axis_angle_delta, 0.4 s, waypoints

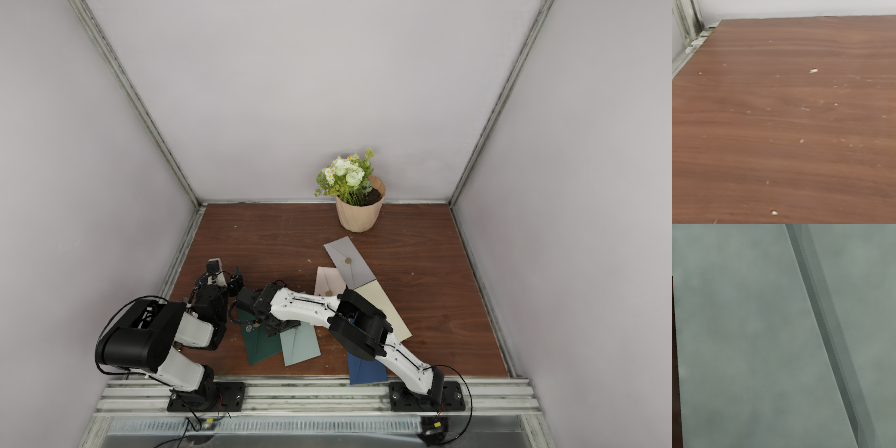R 200 107 18, 17 -4 -98, 32 -94 10, 55. L 350 327 95, 95 22 -23, 21 -97 -9, 91. Camera -107 -60 903, 63 0 -77, 0 -100 -1

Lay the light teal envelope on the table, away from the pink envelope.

right position: -1.9 1.5 1.4; rotation: 0.81 -0.02 -0.59 2.3; gripper: 5.1
left position: 0.0 0.0 0.0
